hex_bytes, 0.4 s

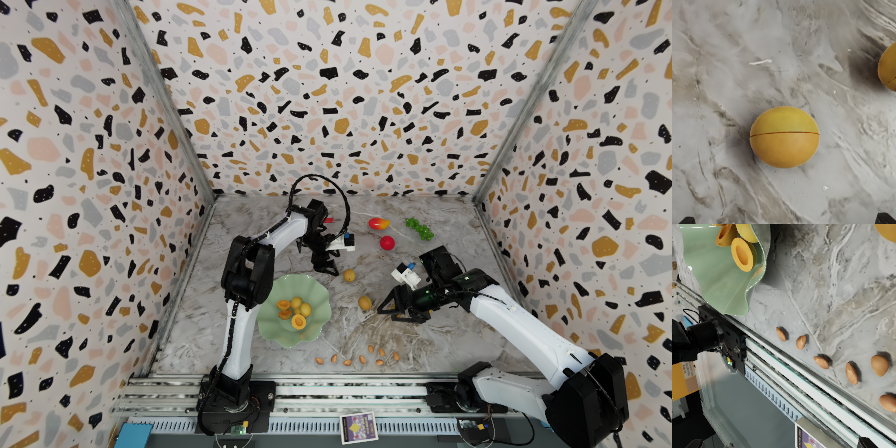R 148 711 300, -75 65 -7, 65 76 3, 65. L 10 796 507, 56 82 -15, -7 -14 -99, 77. Camera 876, 1 76 65, 100 -1 0

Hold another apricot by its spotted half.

8008008008008008004BF7EC7F49D880080080026A
